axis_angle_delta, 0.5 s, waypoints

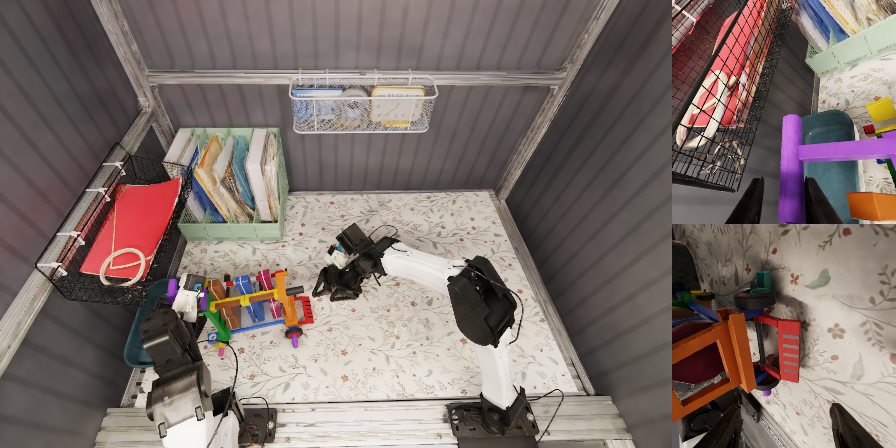R 293 88 84, -16 67 -72, 11 -72 -69, 60. L 196 418 251, 78 53 -35, 17 -70 -69, 27. Camera -107 67 894, 63 -1 -78, -2 -100 0

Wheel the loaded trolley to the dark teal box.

right position: 0.3 -0.3 2.9; rotation: 0.61 -0.73 0.32 2.9; gripper: 6.0
left position: -1.8 0.6 -1.3; rotation: -0.22 0.55 0.81 6.8; gripper: 2.6
